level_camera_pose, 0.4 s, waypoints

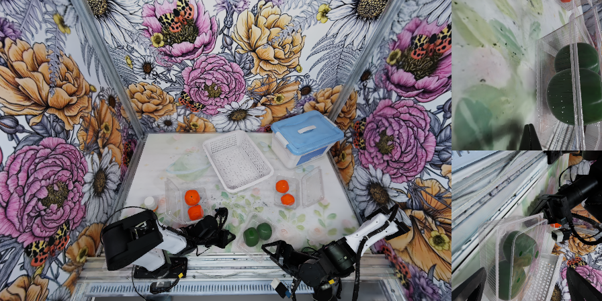R 168 789 167, -78 51 36, -47 -86 20, 84. L 36 869 244, 80 58 16, 59 -71 -38, 0. Camera 886, 1 77 64, 100 -1 0
R542697292422551536453414520084 L509717311580558516559429462000

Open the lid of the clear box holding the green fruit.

R539698292420550534453414519085 L512715312582555518557427462000
